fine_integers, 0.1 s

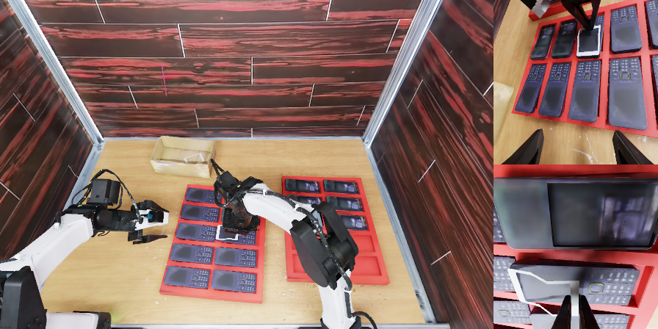R 288 -42 60, 4 14 -99, -8 -99 -14, 6. L 282 176 126, 26 -71 -66, -94 -4 -33, 65. Camera -109 -79 879, 63 1 -77, 0 -100 -1
28820,-4234,6034,-30003,1248,-469,577,28216,17605,12557,17450,-19346,10987,6522

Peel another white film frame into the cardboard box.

28450,-3898,10996,-29097,902,-1772,0,28224,17605,12531,17465,-19321,10988,6448
